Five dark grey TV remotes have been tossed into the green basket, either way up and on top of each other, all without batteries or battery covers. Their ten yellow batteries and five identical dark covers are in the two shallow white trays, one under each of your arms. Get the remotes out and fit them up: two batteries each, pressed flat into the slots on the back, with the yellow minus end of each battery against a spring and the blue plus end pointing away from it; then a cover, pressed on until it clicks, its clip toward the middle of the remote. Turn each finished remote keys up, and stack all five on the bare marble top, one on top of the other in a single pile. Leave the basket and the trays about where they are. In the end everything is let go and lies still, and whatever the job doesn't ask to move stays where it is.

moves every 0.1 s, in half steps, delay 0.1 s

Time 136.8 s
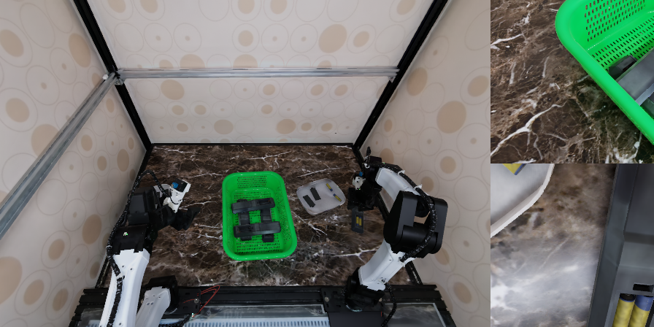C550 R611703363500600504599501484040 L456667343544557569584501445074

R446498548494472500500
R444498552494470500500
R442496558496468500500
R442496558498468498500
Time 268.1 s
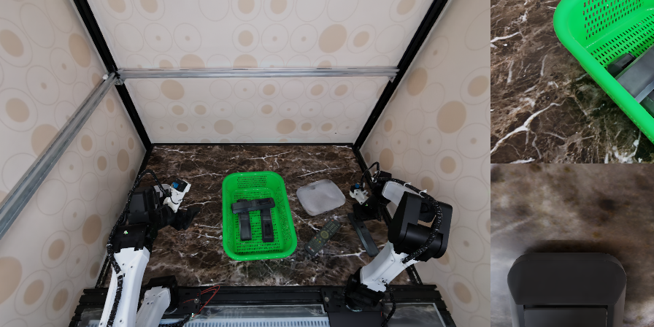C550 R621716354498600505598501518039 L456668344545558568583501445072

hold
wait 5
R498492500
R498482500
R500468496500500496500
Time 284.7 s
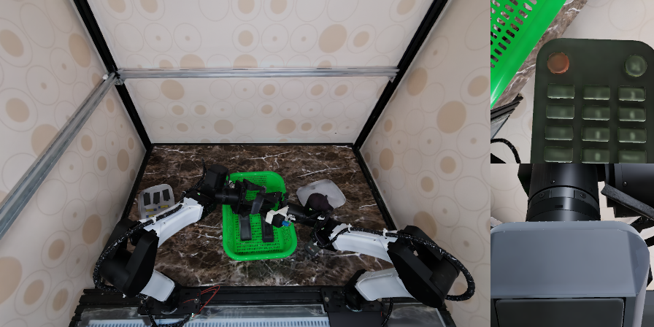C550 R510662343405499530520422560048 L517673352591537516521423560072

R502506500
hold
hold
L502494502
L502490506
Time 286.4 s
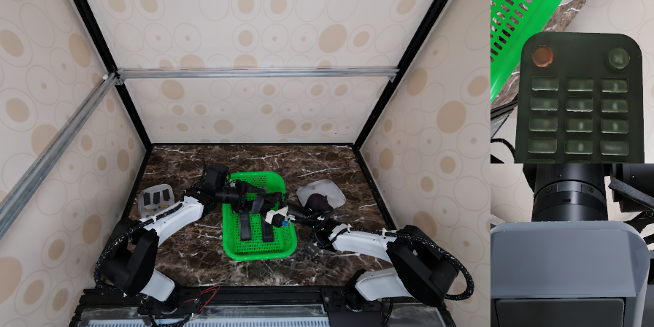C550 R510663344405499531521423560048 L517672353591537516521423561048

hold
R498500500500500500529
R498500500500500500529
R500500500500500500526
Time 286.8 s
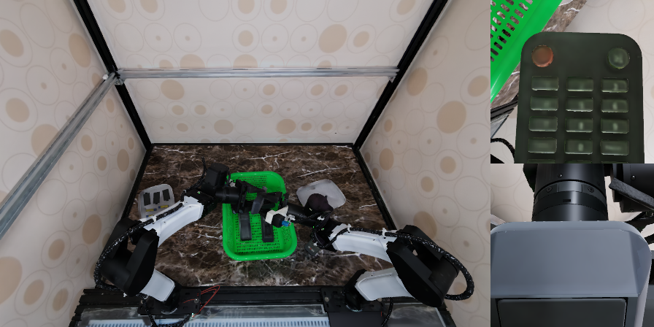C550 R510663344405499531520422560074 L517672353591537516520424561048

hold
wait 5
R504500498
R510500497
R527500492
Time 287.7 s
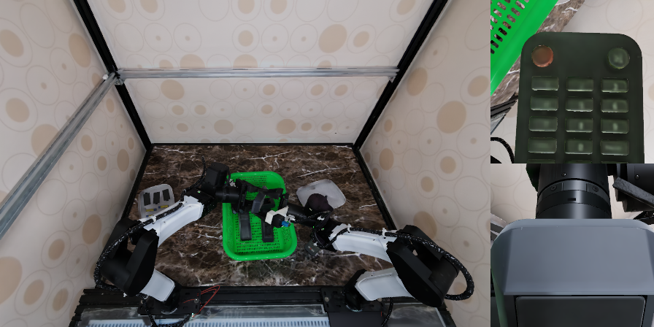C550 R511664343405500531520422560076 L517672353592537516520424561048

R539498485
R557494488498500500500
R565494491494502500500
R572498505486504495500 L494500498
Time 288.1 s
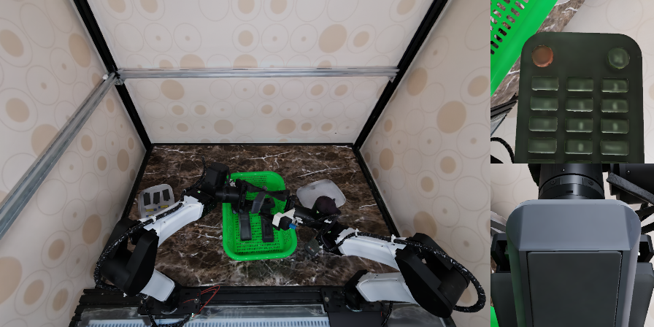C550 R519662342406498533522422558076 L517672353592537516520423561048

R575504518478506492500 L490498497
R555510518478504492500 L490498495
R552514524472506494500 L492490493502502502490
R552508534470506494500 L493484491506502504490
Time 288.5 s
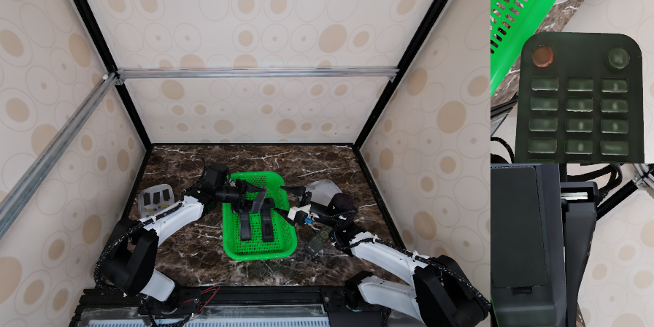C550 R529662346408502539524426562076 L517672353592537516521423560048

R561496543470510496500 L493476491506502506490
R565484549472512498500 L507464492513504509490
R563484545470510498500 L520452495519504511490
R563490543468510500500 L526450498523504514490
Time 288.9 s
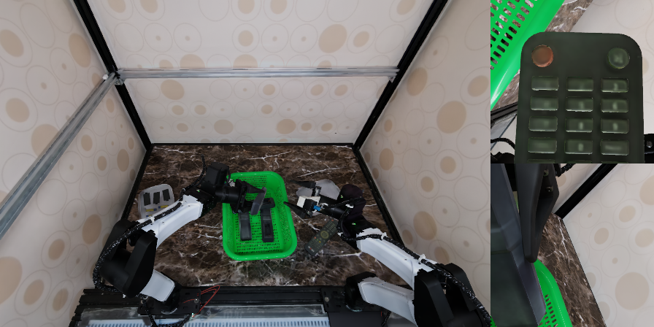C550 R541661355412509547530433568076 L518670352590540514525422557048

R563492543466512502500 L538460497525504516490
R563498543464512501500 L544474499527504520490
R563500545464512503500 L548484504526502522490
R565498547464512505500 L552496508524502524490
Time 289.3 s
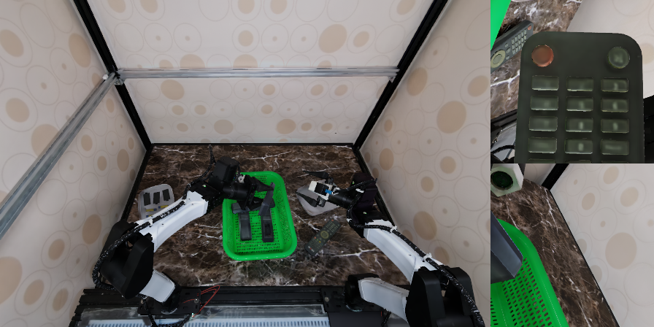C550 R552659363417515554537443573076 L526663350589543514533417544048

R565498547463512507500 L549508512524502526490
R563496545465512507500 L547510511524502526490
R563494543465514509500 L549508512524504524490
R563494543465514509500 L551504512526504524490
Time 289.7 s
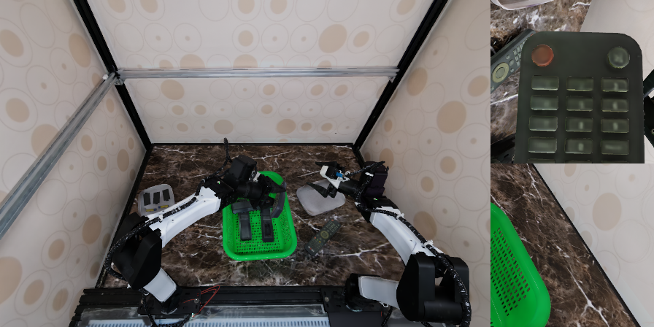C550 R564658372423521560546454576076 L535664349585551515544416532048

R563494543465514511500 L549502512526504524490
R565496545465514513500 L549504510526504524490
R567496543467516516500 L549504510528506526490
R565496543467516516500 L549506510526506526490
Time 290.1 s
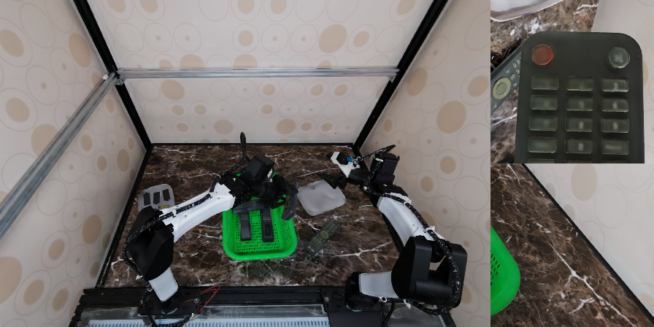C550 R575656381428527564556467576076 L545664349581556516553418519048

R565492543469516518500 L549506510528508526490
R565490545468516520500 L547508509528508526490
R563492543468516520500 L545508509526508526490
R563492545468518522500 L556508508530510530490
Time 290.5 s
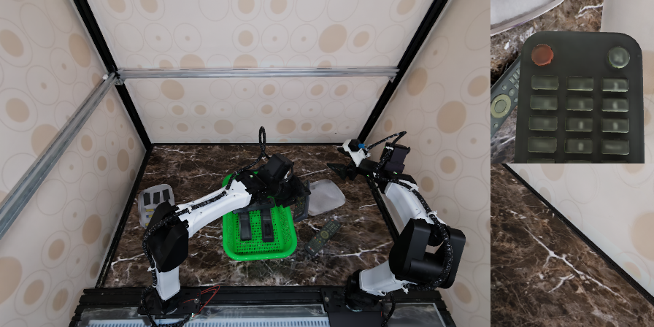C550 R587655390434530568566480573076 L555664349577562518562422504048

R565492545468518522500 L564508507534514533490
R546496529477512518500 L544510507526510528490
R535500519481510515500 L538518505528512530490
R523502512483508513500 L538524507530512534490
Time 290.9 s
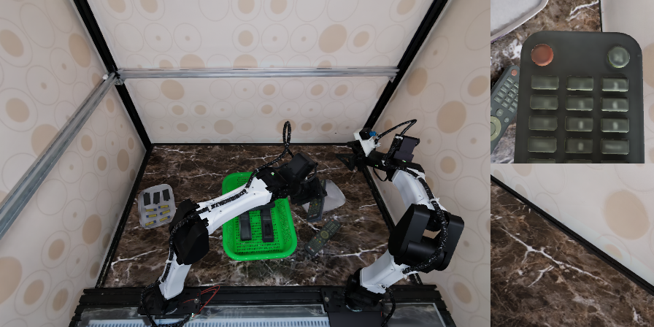C550 R595654396437533570573493568076 L566664348572566519569429487048

R515498509487504509500 L545534509535516537490
R514496507491504507500 L542550507537518539490
R508500501494502506500 L520576499537522543490
R506500500494500504500 L506588504537522543490
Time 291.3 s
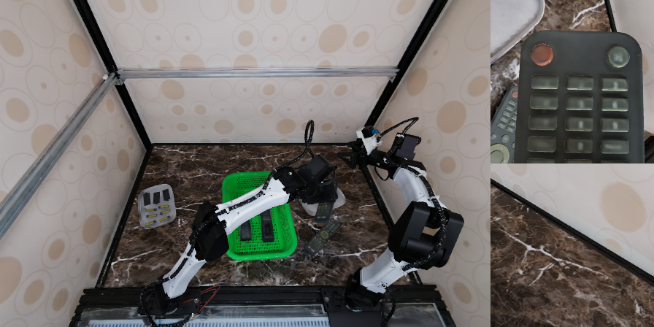C550 R597654397437533570574497567076 L576668348566572523574442467048

R506500500 L497590512539522541490
R506500500 L501588516539522539490
R506500500 L503590514539524537490
L507594513539526537490
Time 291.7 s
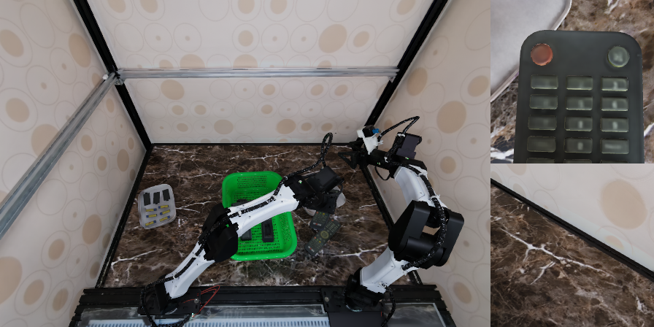C550 R597654397437534570575499567076 L577681349556578526577462449048

L503568512532518528490
R498498500 L503562514530516526490
R498496500 L503556514528514524490
R498496500 L503558516528514524490
